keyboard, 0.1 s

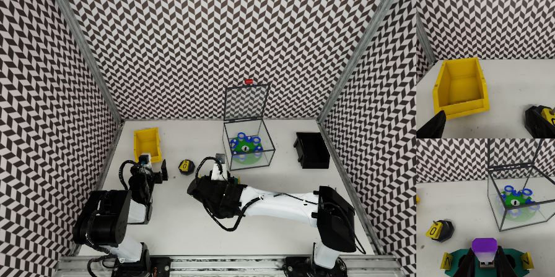R 36 687 408, 7 40 91, 100 -2 -7, 21. L -242 757 490, 1 16 99, 100 -1 -1, 94. Camera 886, -1 77 63, 100 1 0

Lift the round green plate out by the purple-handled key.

R> x17
